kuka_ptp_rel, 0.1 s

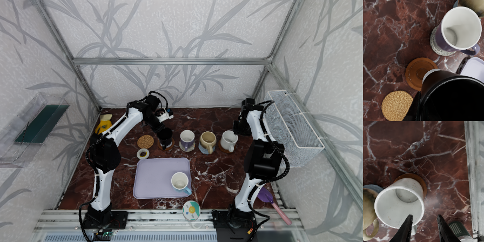R joints -10 110 100 -68 3 3, 399 -389 141, 17 -8 -98, -25 -97 4, 38. L joints -24 126 120 -67 16 30, 429 53 145, 14 -38 -91, -84 -53 9, 8. Camera -117 -56 883, 64 0 -77, 0 -100 0

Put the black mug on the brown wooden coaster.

R: GRIP(38.1)
L: PTP_REL {A1 0.28, A2 0.69, A3 -0.16, A4 0.94, A5 0.00, A6 0.00}
L: GRIP(0.0)
